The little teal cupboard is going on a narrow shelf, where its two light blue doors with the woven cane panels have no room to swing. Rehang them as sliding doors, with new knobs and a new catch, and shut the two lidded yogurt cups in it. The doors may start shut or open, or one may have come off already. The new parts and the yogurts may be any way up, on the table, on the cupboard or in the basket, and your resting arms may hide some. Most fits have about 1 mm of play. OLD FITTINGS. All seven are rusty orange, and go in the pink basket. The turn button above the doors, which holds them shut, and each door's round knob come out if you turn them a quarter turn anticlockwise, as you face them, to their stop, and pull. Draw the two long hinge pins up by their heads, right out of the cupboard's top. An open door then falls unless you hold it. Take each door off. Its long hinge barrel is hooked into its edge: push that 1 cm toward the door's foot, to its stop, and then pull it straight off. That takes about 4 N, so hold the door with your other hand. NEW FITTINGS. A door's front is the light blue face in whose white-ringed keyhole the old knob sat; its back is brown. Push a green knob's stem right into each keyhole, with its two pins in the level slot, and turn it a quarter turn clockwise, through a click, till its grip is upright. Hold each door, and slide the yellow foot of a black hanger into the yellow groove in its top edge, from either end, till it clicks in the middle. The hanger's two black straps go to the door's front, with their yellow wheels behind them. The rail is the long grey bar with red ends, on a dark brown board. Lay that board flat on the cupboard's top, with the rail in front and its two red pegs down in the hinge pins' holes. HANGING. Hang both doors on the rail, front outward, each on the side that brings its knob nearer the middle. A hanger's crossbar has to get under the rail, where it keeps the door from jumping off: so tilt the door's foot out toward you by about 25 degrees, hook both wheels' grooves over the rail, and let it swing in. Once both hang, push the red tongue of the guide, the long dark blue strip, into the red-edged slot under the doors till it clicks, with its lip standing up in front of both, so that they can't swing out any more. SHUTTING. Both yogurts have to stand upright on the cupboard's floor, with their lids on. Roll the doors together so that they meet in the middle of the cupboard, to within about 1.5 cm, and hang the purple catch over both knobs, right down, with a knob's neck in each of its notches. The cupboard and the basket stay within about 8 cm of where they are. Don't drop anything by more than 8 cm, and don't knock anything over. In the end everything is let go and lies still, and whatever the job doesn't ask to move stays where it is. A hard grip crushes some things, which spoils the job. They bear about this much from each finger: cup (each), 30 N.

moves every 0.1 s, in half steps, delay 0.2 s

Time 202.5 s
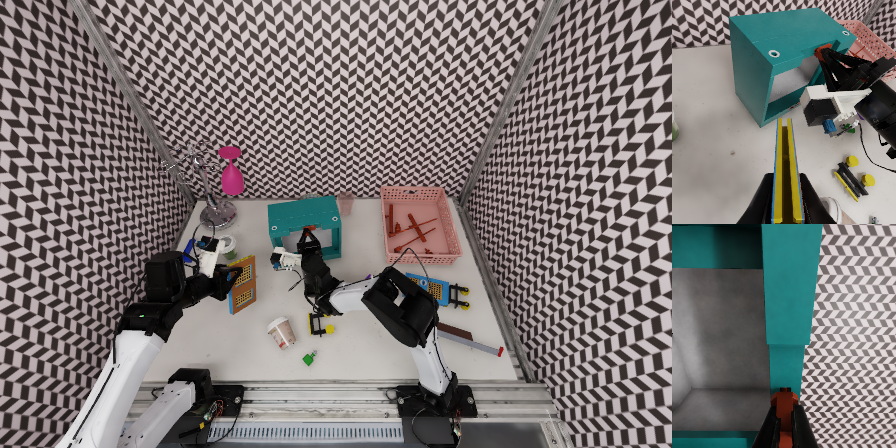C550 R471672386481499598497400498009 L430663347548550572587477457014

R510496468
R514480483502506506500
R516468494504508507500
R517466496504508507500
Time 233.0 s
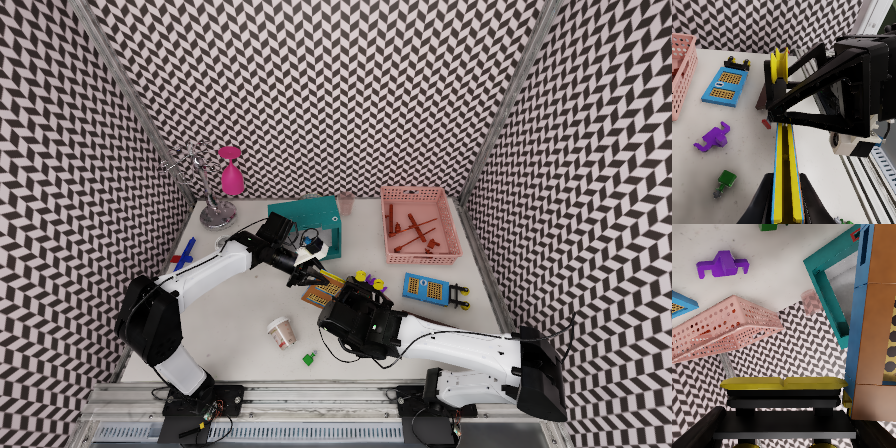C550 R513671339509545589411463527083 L489668341588541476483481403014

R494488502505500506490 L500506500
R493490501504500507490 L499508498
R493490501504500507490 L499508498
R493492501504500507490 L499508498
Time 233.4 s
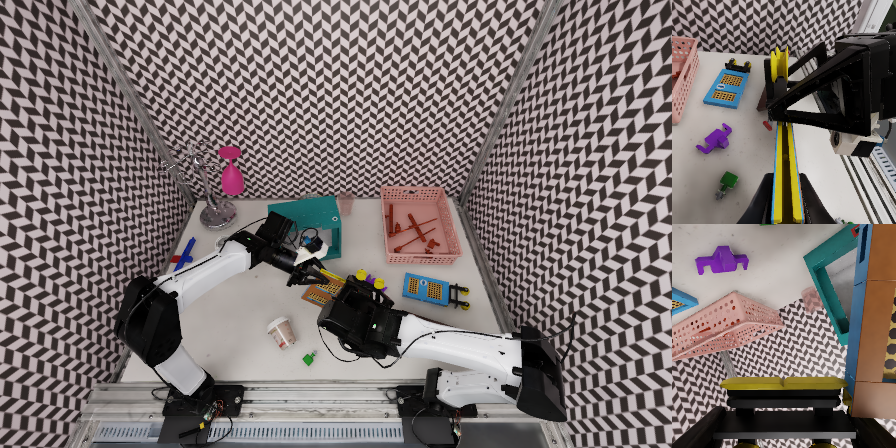C550 R513670340509544589411463528083 L490668341588540476483482403014

R493492501502500506490 L499508498
R493492501502500506490 L500508497
R493494501502500506490 L500508497
R493494501502500506490 L500508497
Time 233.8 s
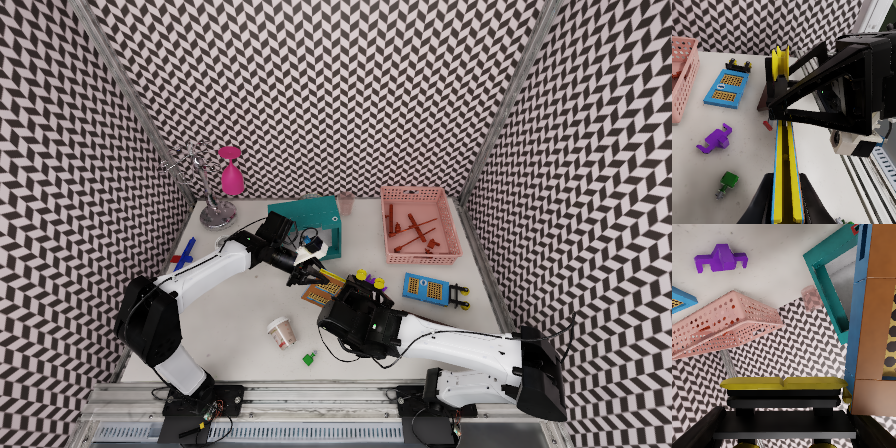C550 R513670339510544590411463527083 L489668341589540477483482403014

R493494501502500506490 L500508497
R494494502 L500508497
R494494502 L500508497
R494496502 L499508498
R494496502 L500508497
R494496502 L500508497
R494496502 L502508499
R494496502 L500508497
R494496502 L499506498
R494496502 L500508497
R496496501 L502508499
R496496501 L502508499
R496498501 L502508499
R496498501 L502508499
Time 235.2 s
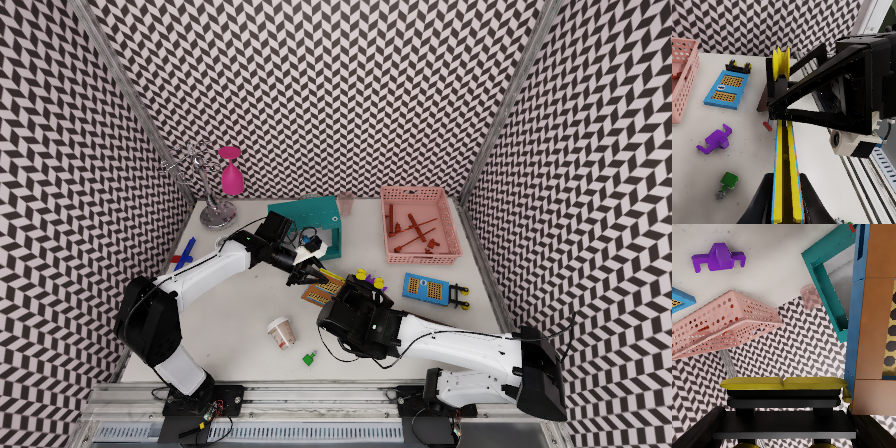C550 R513669340509543590412462527083 L489667341589539476482482403014

R496498501 L502508499
R496498501 L502508499
R496498501 L503508497
R496498501 L503510497
R496498501 L503508497
R496498501 L503508497
R496498501 L503510497
R502500499 L503510497
R506502498 L503510497
R507502496 L503508497
R512506495 L503510497
R516510494 L502512499
R516512494 L500512497498500507490
R515514495 L500512497498500507490
R513516497496498495490 L500512497498500507490
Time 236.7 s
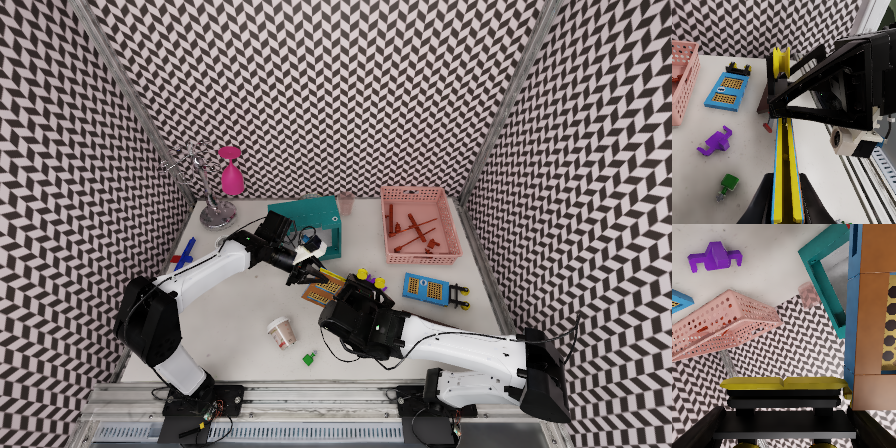C550 R513668339508542590413459527083 L489667342589539476482482403014

R525524495494500484490 L500510500
R536528493493502477490 L498510504
R536528493493502477490 L498508504
R535528494493502477490 L498508504
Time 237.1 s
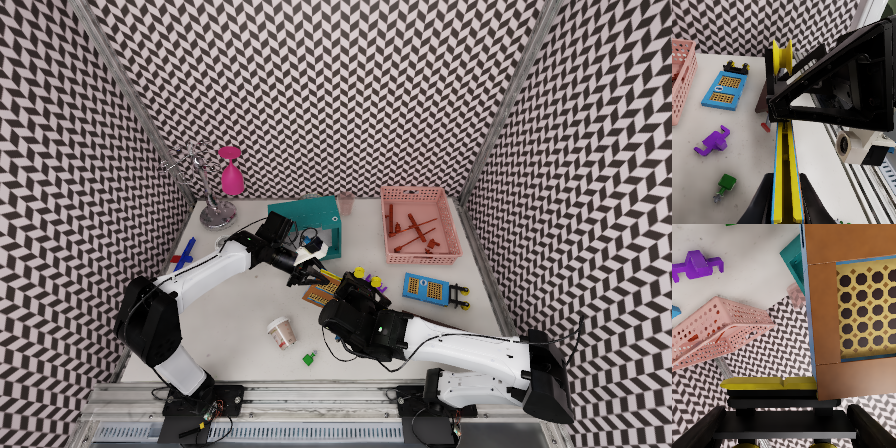C550 R510667340503541591416451525083 L490667341589539476482482403014

R533526493493502477490 L498504504
R529520494495502478490 L497500505
R529518494495502478490 L495498507
R527516495495502478490 L497496505
